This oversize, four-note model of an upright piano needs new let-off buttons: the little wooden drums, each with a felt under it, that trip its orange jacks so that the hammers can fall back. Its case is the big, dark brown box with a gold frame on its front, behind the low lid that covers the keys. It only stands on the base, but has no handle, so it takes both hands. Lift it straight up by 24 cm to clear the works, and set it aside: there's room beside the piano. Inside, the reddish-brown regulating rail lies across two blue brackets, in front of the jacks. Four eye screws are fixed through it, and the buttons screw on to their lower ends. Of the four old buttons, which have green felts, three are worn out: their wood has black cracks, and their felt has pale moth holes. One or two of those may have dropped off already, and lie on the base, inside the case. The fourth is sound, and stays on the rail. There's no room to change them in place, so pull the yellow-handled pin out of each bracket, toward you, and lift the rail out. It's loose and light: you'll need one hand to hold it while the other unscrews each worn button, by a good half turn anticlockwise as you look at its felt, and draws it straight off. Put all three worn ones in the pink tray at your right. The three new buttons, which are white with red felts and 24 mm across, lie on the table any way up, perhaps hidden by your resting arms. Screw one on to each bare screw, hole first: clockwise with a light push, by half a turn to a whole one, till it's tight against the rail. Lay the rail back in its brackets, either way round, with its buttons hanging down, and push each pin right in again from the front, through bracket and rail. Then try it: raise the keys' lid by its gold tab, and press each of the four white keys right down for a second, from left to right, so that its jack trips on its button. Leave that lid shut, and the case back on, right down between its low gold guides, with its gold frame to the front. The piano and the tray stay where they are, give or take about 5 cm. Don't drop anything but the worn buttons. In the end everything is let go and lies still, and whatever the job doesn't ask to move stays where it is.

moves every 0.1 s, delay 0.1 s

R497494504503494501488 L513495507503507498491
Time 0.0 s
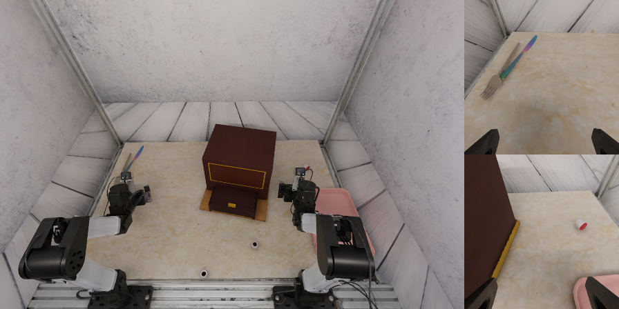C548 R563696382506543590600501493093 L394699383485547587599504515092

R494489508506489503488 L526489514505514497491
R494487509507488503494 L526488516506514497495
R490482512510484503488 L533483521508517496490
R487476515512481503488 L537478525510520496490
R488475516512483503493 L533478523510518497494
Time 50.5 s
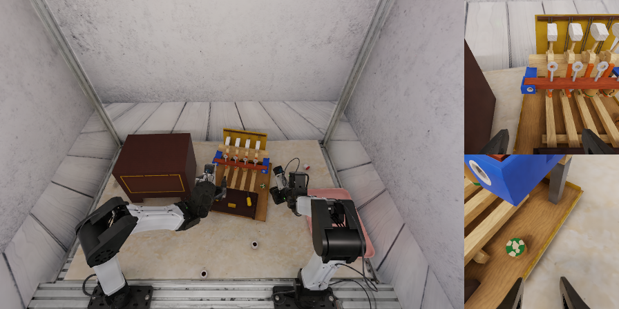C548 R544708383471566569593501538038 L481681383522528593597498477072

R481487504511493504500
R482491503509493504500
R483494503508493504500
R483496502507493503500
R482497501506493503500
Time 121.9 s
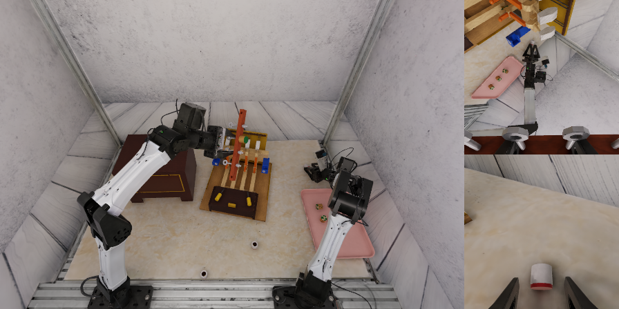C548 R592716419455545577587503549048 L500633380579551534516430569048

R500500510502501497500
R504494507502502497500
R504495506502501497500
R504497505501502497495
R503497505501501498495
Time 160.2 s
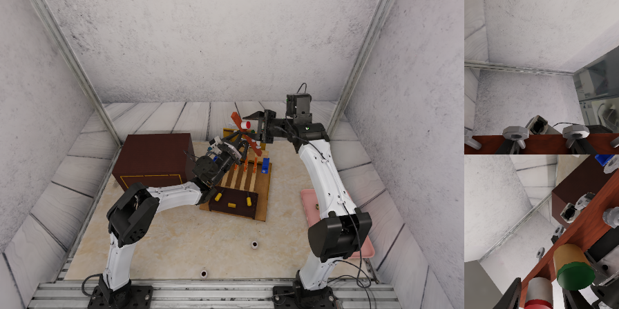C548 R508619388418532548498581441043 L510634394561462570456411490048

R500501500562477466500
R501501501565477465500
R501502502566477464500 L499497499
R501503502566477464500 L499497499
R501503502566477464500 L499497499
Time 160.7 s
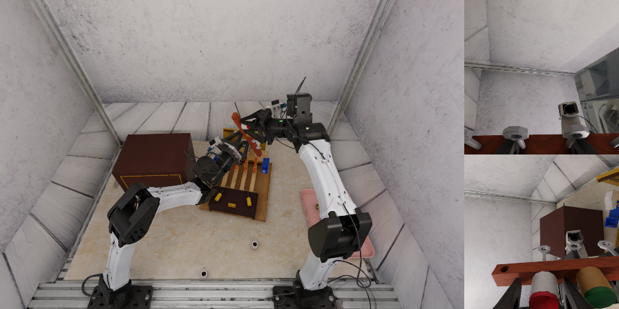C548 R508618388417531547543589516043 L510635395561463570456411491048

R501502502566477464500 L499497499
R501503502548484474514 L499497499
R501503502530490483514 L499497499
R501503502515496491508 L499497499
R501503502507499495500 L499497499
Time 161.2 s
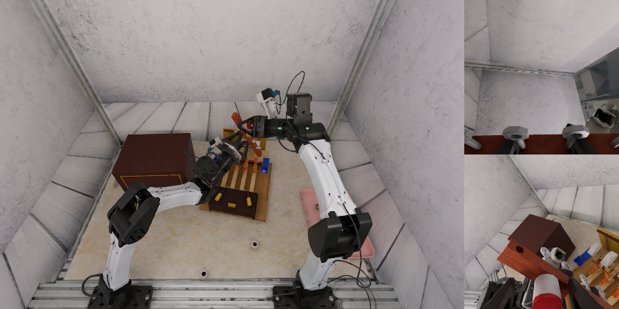C548 R508618388417531547556550566056 L510635395561463570456411491048

R501504502503500497500 L499498499
R501503502
R501503502516495490500
R501503502531490482500
R500503501544485476500
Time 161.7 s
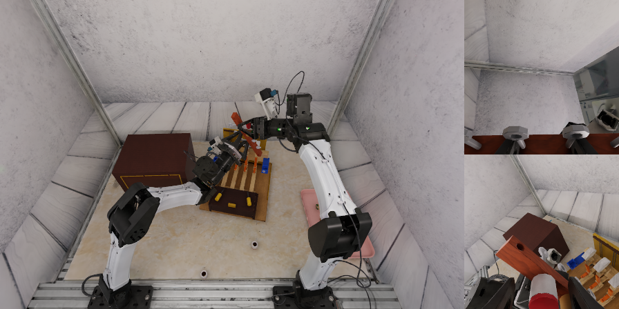C548 R508618388418531547556535575056 L510635394561462570456411490048

R500502501551482472500
R500502501554480471500
R500502500556480470500
R500502500540485478500
R500502500525491486500
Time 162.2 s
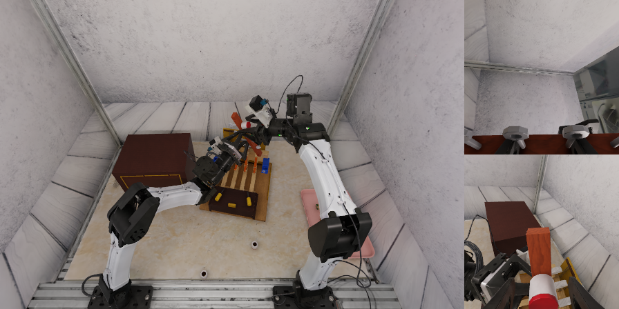C548 R508618388418531547537466587056 L510635394561462570456411490048

R500502500512496493500
R500502500505498497500
R500502500
R499502500
R499502500
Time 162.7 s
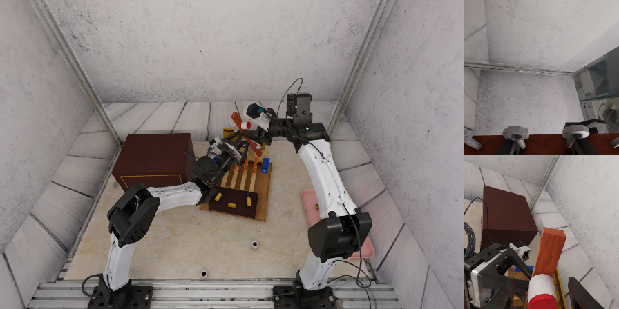C548 R508618388418531548531454583056 L510635394561462570456411490048

R499502500
R500502500
R500502500
R500502500
R499502500
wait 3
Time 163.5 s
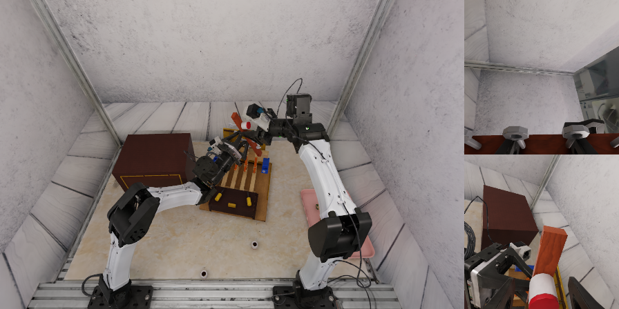C548 R508618388418531547531455584056 L510635394561462570456411490048

hold
R500500500499500500495 L500499500500500500507
R500500500500500500495
R500500500500500500494
R500500500500500500494
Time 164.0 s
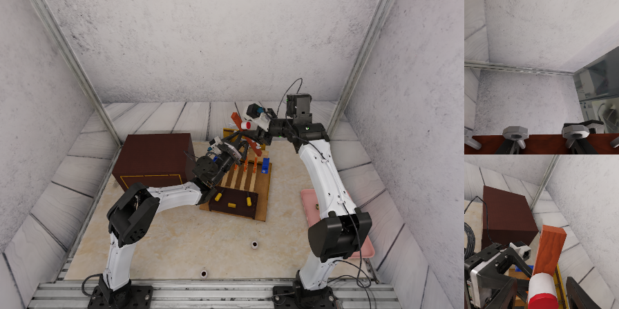C548 R508618388418531547531455584051 L510635394561462570456411490049

R500500500500500500494
R500500500500500500494
R500500500500500500494
R500500500500500500494
R500500500500500500494
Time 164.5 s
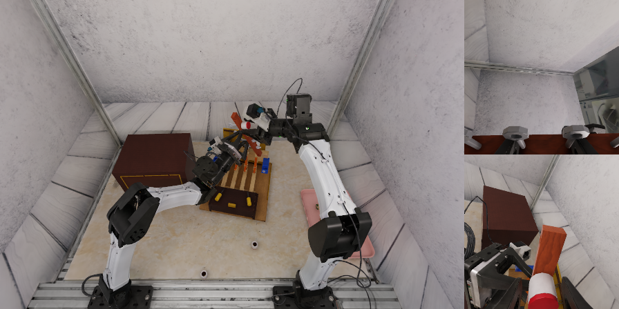C548 R508618388418531547531455584040 L510635394561462570456411490049

R500500500500500500494
R500500500500500500494
R500500500500500500494
R500500500500500500494
R500500500500500500494
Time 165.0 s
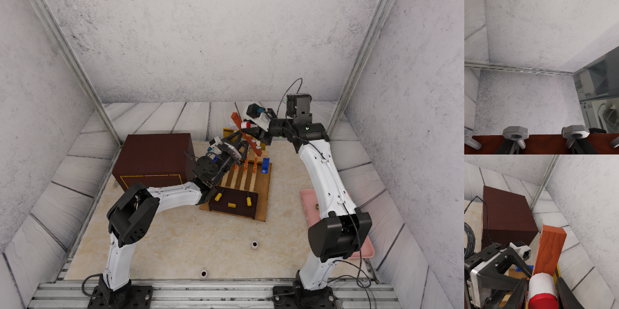C548 R508618388418531547531455584029 L510635394561462570456411490049

R500500500500500500494
R500500500500500500494
R500500500500500500494
R500500500500500500495
R500500500500500500495
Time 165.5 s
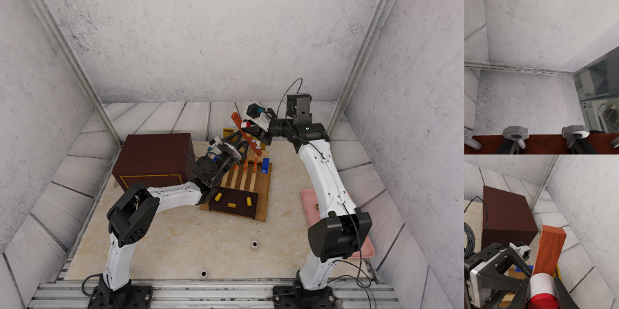C548 R508618388418531548531455584025 L510635394561462570456411490049

R500500500493502503507
R500500500486504506500
R500500499481506509500
R500500499478507511500
R500499499476508511500
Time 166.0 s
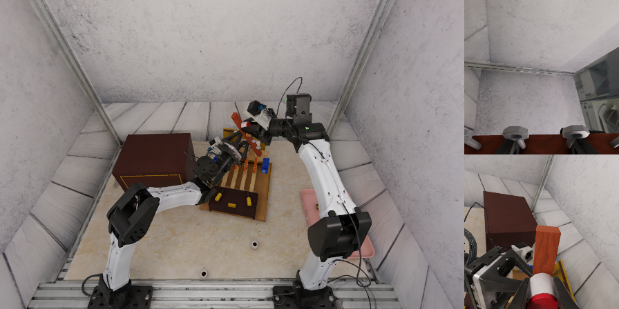C548 R508619388418532547538469587025 L510635394561463570456411491049

R500498498476508512500
R500498498476507512500
R500498498477508511500 L499498500
R500498498477507511500 L500498500
R500497498478507511500 L500498499
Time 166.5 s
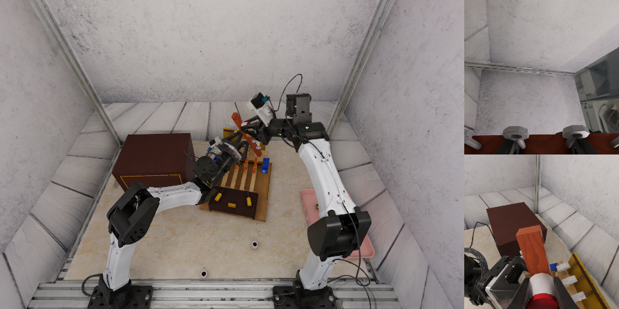C548 R508619388418533547549499587025 L510635394561463570456411491049

R500497499478507511500 L500498499
R500497498477508512500 L499498500
R500497498477508512500 L499498500
R500497497477508512500 L499497499
R500497498477508512500 L500497499
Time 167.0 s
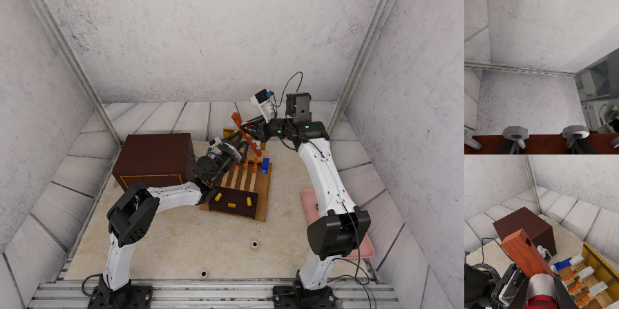C548 R508619388418533547556526579025 L510635395561463570457410491049

R500497498477508512500 L500497499
R500496497477508512500 L499497499
R500496497477508512500 L500497499
R500496497478508512500 L500497499
R500496497478508512500 L500497499
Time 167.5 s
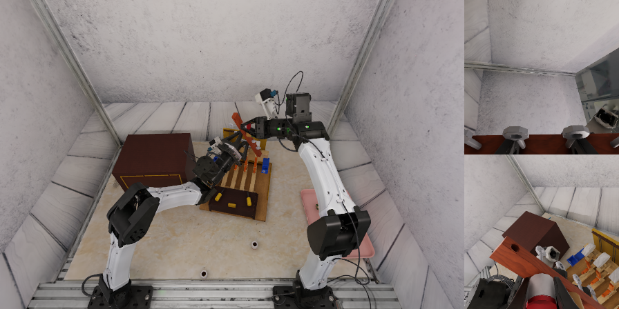C548 R508619388418534547558552563025 L510636395561464570457410491049

R500496497478508513500 L499497499
R500496497477508513500 L499497499
R500496497477508513500 L499497499
R500495497478508512500 L500497499
R500496497478508512500 L500497499
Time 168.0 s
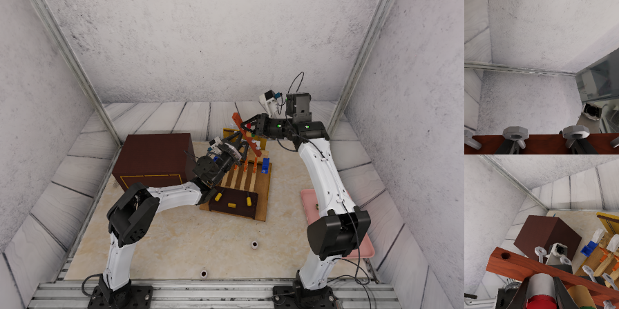C548 R508619388418534547554573541025 L510636395561464570457410491049

R500496497478507512500 L500497499
R500495497478508512500 L498498495494503503500
R500496497478508512500 L496500492488506506500
R500495497478508513500 L494502488483508510500
R499495497478507513500 L494502485480510512500
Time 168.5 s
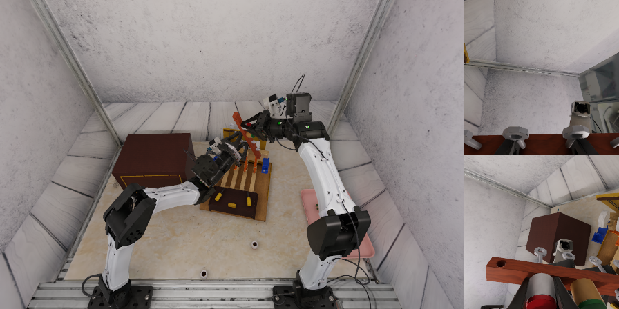C548 R509619388419534547546587516025 L509636393565473571462408500049

R499496497478508512500 L494502485480511512500
R500497497478508511500 L494503484479511512500
R500499498478508511500 L494503484479511512500
R501498498478508511500 L494502484478511513500
R501498499479508511500 L494500485478511513500
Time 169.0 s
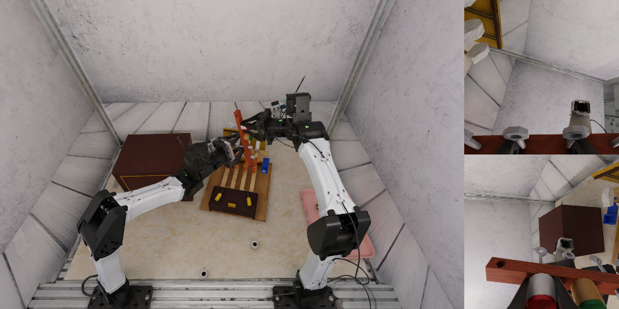C548 R508619388418533546532594490025 L507636389575500566477406526049

R501498499478508511500 L493500485478511514500
R501499498479508510500 L492500484478511514500
R500500498478508510500 L490500483478511514500
R500501498478507510500 L488500482478511515500
R500502498478507510500 L488500483478511515500
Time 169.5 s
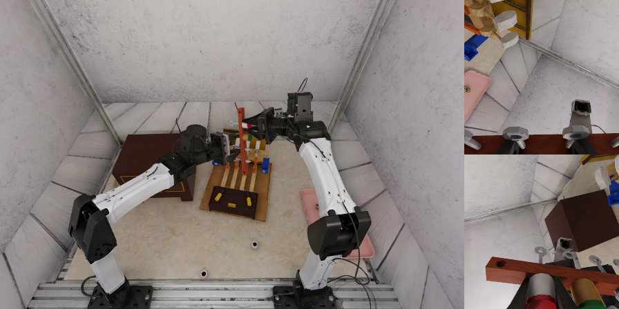C548 R509617388417532547515592464025 L504634385580528553496414551049

R501504499478508509500 L489501485478511515500
R502508501477509508500 L490505487477511514500
R502510500476509508500 L493508489483509511500
R502511500475509508500 L495511491489506507500
R502511499474509509500 L497512493494504504500
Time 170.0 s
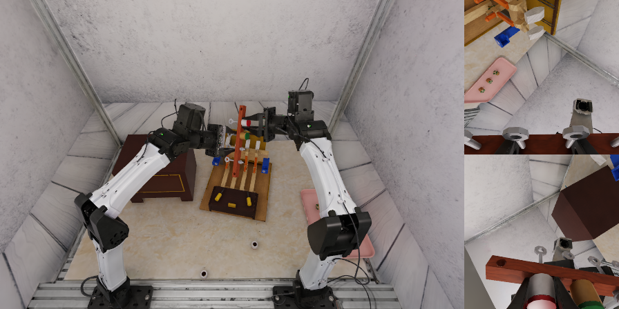C548 R508615388416530546500584445025 L501630381579548538512427567049

R502511500473510509500 L498512495496503503500
R502510501474510509500 L498511497497503503500
R502510501474510509500 L498511497497503504500
R503510501479509507500 L499510498498503504500
R502510501484507504500 L500510499499502504500
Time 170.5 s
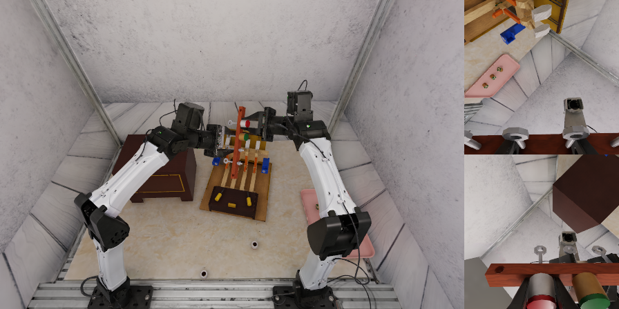C548 R507616387416530545486568428025 L500631380580549535513429570049

R503510502488506502500 L501510500500502503500
R504509502491505500500 L502510501501502503500
R504509502493504499514 L501510501501501503500
R504509502494504499512 L501509501
R503507502497503499507 L501508501
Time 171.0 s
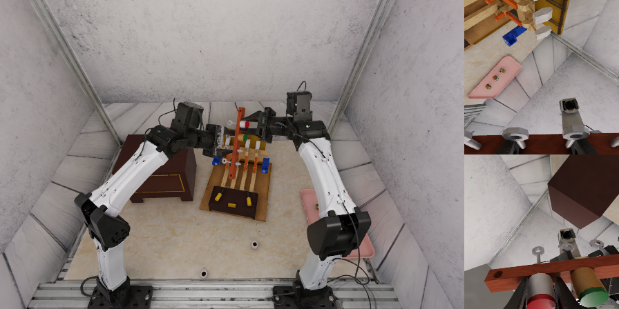C548 R508618387417533545481560422037 L499631381579550535515427567049

R502503502 L502507500497499500500
L502507499496499500500
R499497500 L502505499497499500500
R505493496501499500500 L502503499497499499500
R510491494500499501500 L501503499
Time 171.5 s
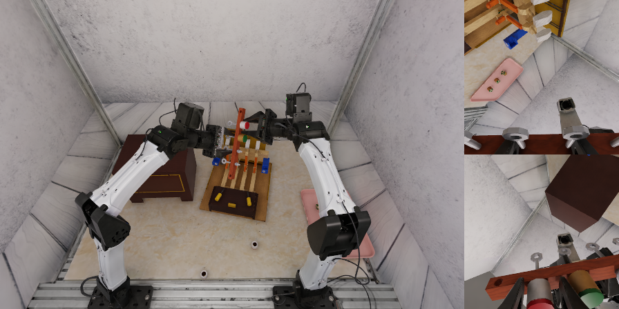C548 R508620388418535546480558421037 L499632381579550535516428567049

R513489491500500502500 L501503499
R509486491
R506483489502497502500 L498500502
R504481486502496503500 L497499502
R505479485502497503500 L497499502
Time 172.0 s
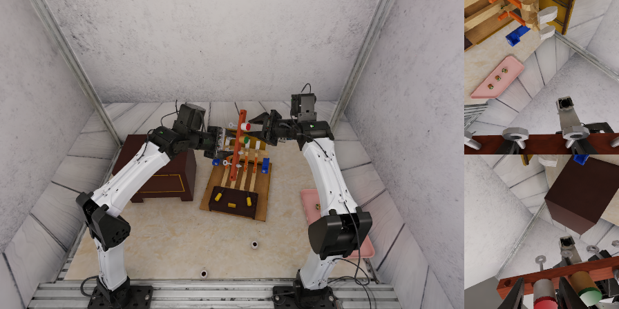C548 R513621387420537547477554419037 L500633380579551534516429569049

R505480486503497503500 L498499502
R505479485503497503500 L498499502
R505476484504496503500 L498499501
R503476485505496503500 L498499501
R500476486506496503500
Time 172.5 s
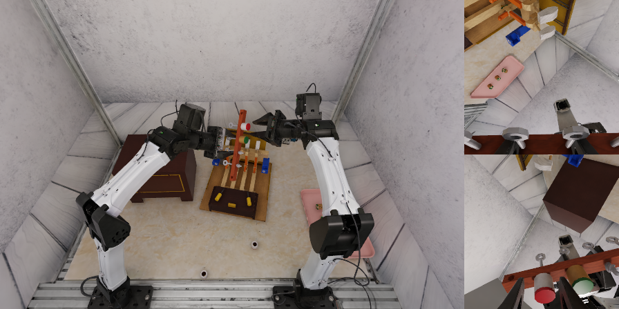C548 R517620387420538547475551417037 L500633380579551534515429569049

R497479487506496502500
R497480488506496502500
R497480488506496502500
R497479488506496502500
R498481489506496502500
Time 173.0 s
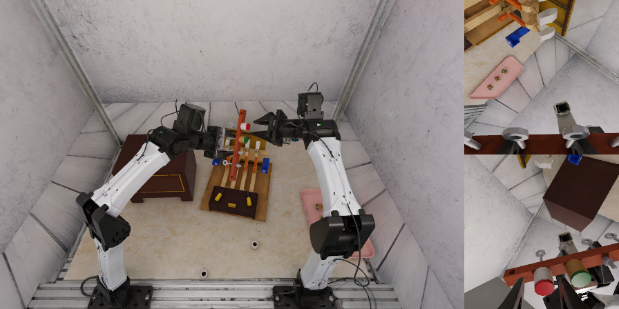C548 R516619385419537546476551418037 L500633380579551534515429569049

R498485492505497501500
R499494496
hold
R501504503
R501504503
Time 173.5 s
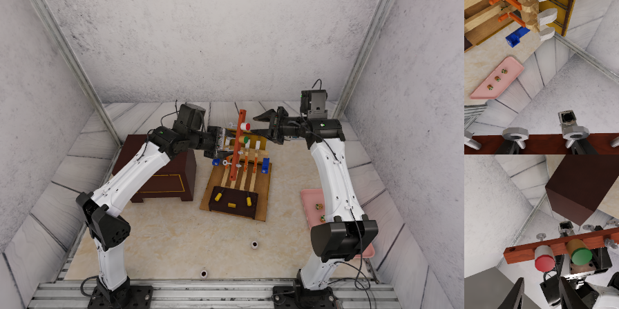C548 R516614383418533546478556420037 L500633380579551534515429569049

R501504503
R500504503
R500504503
R500504503
R500504503
R500503503
R500503503
R513503495497502502500
R526502486495504503500
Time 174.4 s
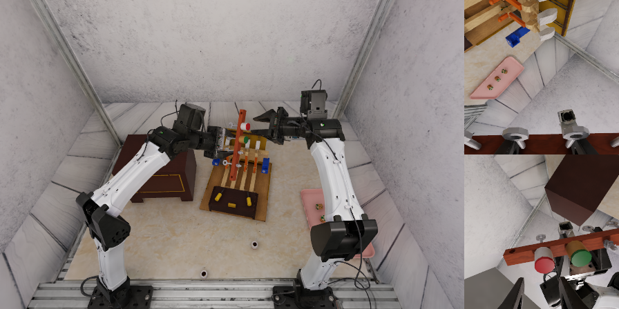C548 R516615383418534546477555420037 L500633380579551534515429569049

R535502477494505504500
R521511474494502501500
R503522474495498497500
R491535479494495493500
R486543484494494491500
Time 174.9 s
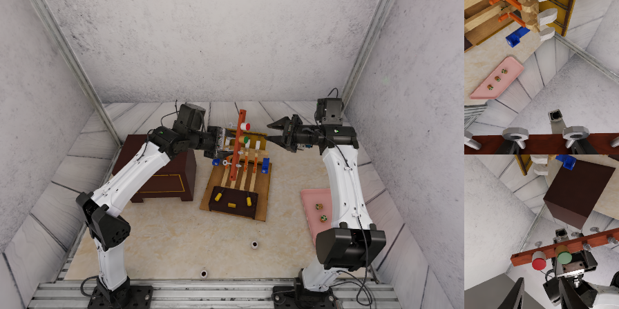C548 R526622378420538547473548416037 L500633380579551534515429569049

R485546486495494489500
R485546486496495487500
R490530488498497490500
R492528486499496489504
R492530484499495488500
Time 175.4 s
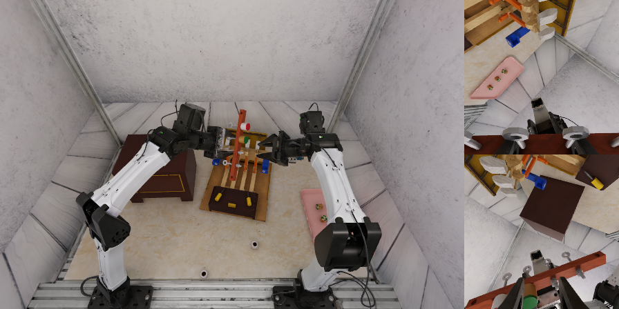C548 R521638376422550539484543411038 L500633380579551534515429569049

R490540480497494486500
R492531483497495489500
R494531482498495489500
R495532480499494488500
R492541476497492486500
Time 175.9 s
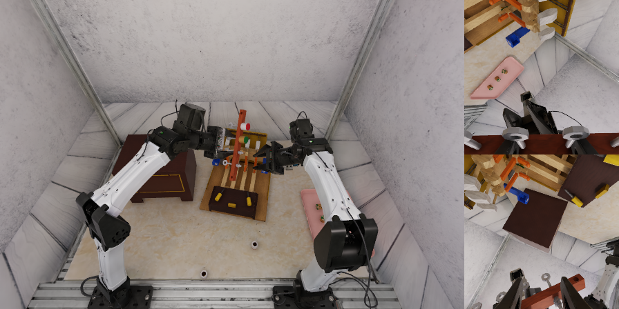C548 R517651371427561530496540409040 L500633380579551534515429569049

R494529481498494489500
R496528479499493488500
R498532477498492487500
R497540471496491485500
R498541467496489485505
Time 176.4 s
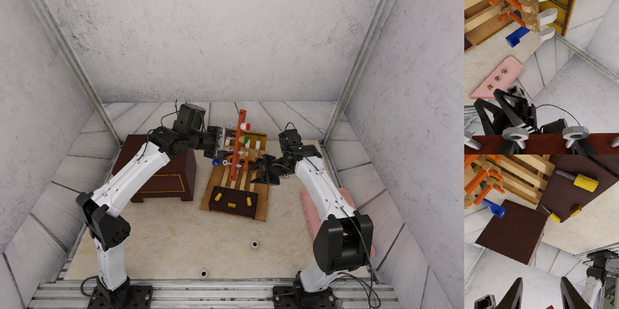C548 R514664365433571520510536407040 L500633380579551534515429569049

R500541466496489484505
R502537467497489485500
R504535466497488485500
R506534464497487485500
R507531465497487485500
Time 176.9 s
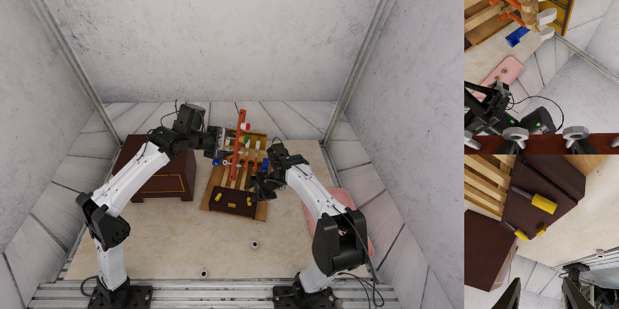C548 R513679354443582506529527408044 L500633380579551534515429569049

R509531463497486485500
R511531461497486484500
R512528464497487486500
R513527463497486486500
R515527462497485485500
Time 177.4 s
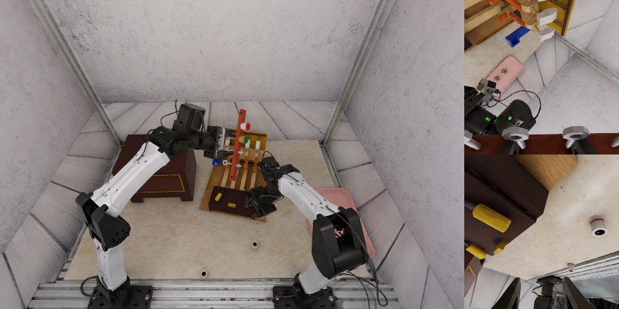C548 R514691344456589494547518414044 L500633380579551534515429569049

R515524465497486486500
R516523465496486487505
R518521467496487487505
R518520466496487487500
R515515471496489489500
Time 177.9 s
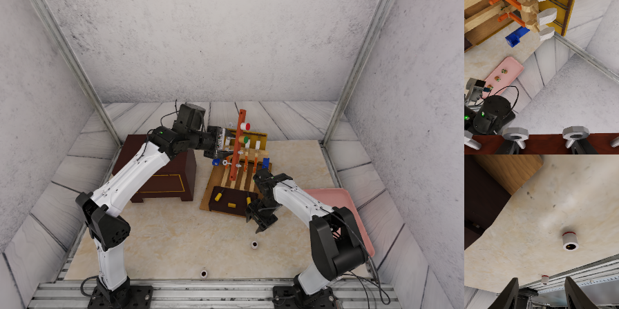C548 R517701333469594484562508422049 L500633380579551534515429569049

R513513478497492492500
R512513483498495493500
R511514484498496494500
R509513487498497495500
R507512489498497495500
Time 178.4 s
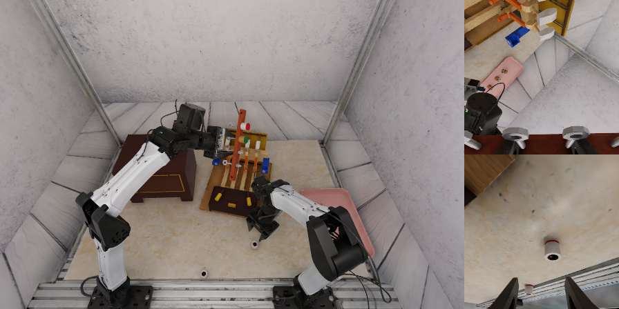C548 R519705329474595481567504426049 L500633380579551534515429569049

R507512489498497495500
R507513488498497495500
R508514487497497495500
R507511488497498495500
R507508489497498495500
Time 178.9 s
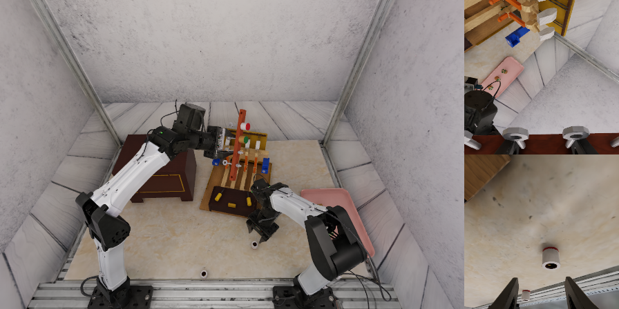C548 R519708329475595481569504427049 L500633380579551534515429569049

R506505489497498496500
R507505488497499496500
R507505488496499496500
R507504488496499495500
R506503490497499496500
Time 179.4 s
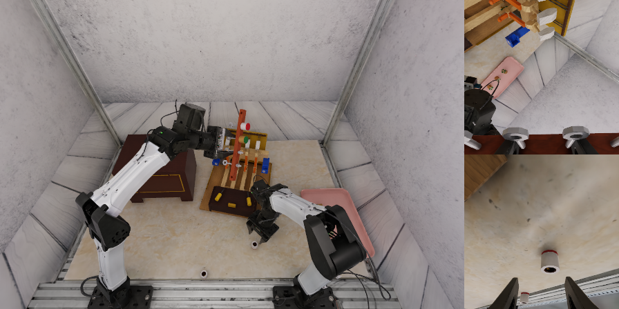C548 R520709328476595481569503428049 L500633380579551534515429569049

R505502492497499497500
R504501494498500498500
R502500496
R501500498
hold
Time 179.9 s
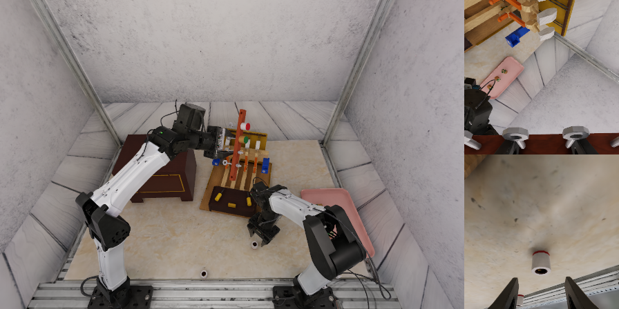C548 R521710326479595478570499429049 L500633380579551534515429569049

hold
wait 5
R497510501
R494520501
R493527500
R493528502
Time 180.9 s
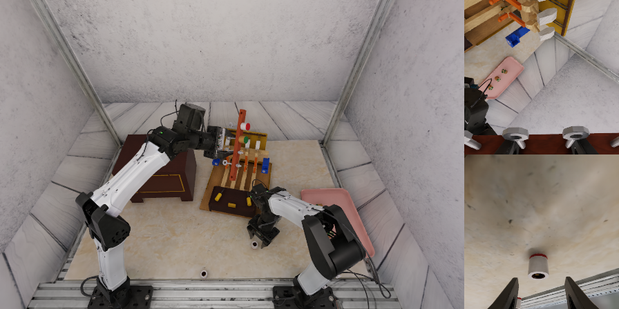C548 R520714324480595477571498429049 L500633380579551534515429569049

R494519505
R494510507
R495505507
R497504504
R498504503500501500495
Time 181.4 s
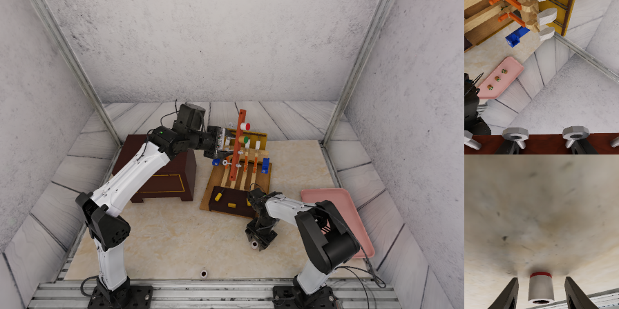C548 R519718325479595479570500429049 L500633380579551534515429569049

R498504502499501500495
R499503501499501500490
R499501501500501500490
R499499502501500501490
R499499501500500500490
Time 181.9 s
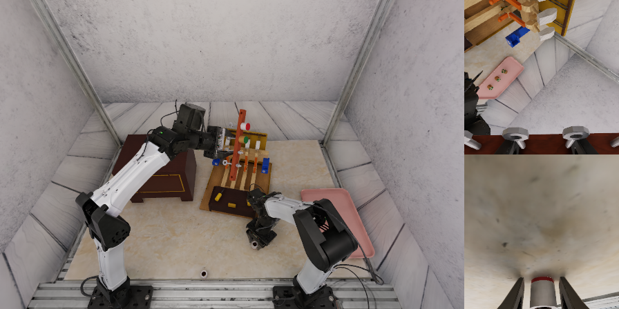C548 R519719325479595479570499428034 L500633380579551534515429569049

R499499501500500500490
R500499500500500500490
R500499500500500500490
R500499500500500500490
R500499500500500500495
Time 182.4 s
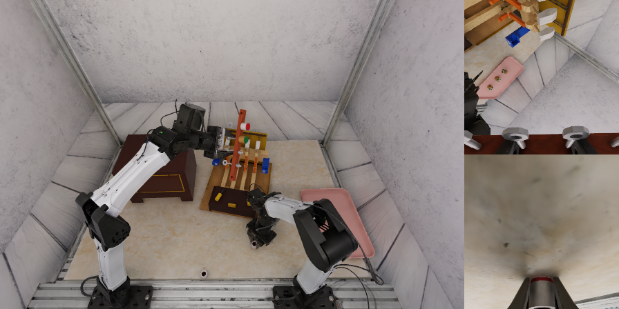C548 R519719325479595479570499428024 L500633380579551534515429569049

R500499500500500500495
R500485501506498497495
R500470501511496493505
R502464503517495490500
R505464507521495488500
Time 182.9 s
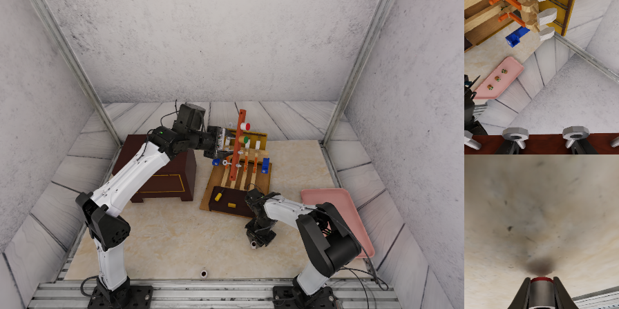C548 R517713325483598486573503432024 L500633380579551534515429569049

R512479507522497485500
R515490508522497483500
R517497510524497483500
R518501511524497483500
R517500514526497484500
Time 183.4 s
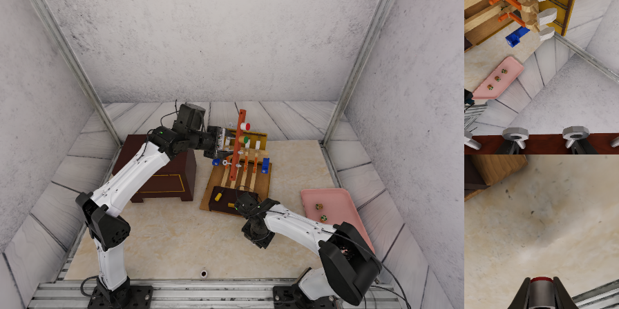C548 R520708325501600510580505440024 L500633380579551534515429569049

R514497517528497485500
R513496518529497485500
R513495519529497486500
R513494519529497486500
R513493519530497486500
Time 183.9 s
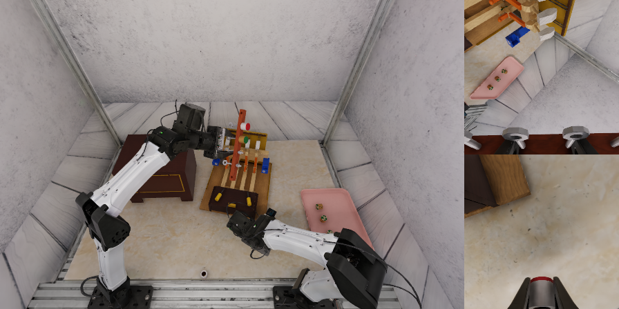C548 R524709326518591537586504450024 L500633380579551534515429569049

R512492519530497487500
R511491519531496487500
R511491519531496487500
R510492518531496487500
R509499516529497488500
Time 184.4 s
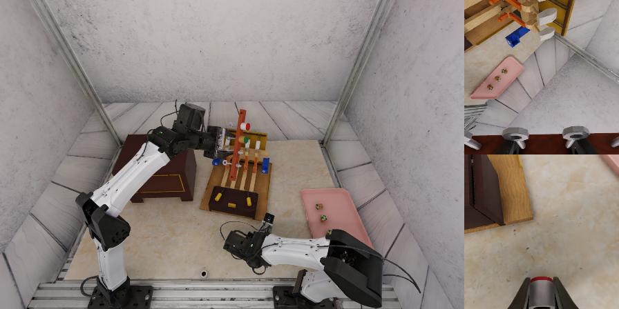C548 R527709329528572563591501459024 L500633380579551534515429569049

R506505514527497490500
R503502512521499494500
R500501511518499497500
R498500511516500500500
R500503508514499499500
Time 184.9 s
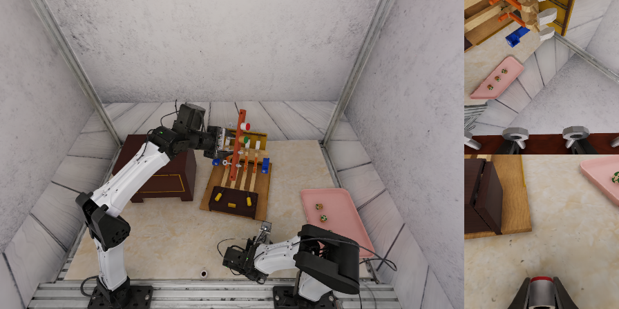C548 R528713331532556577593497463024 L500633380579551534515429569049

R501501506511500499500
R500500506510500500500
R500500506510500499500
R502502505509499498500
R503504503509499498500
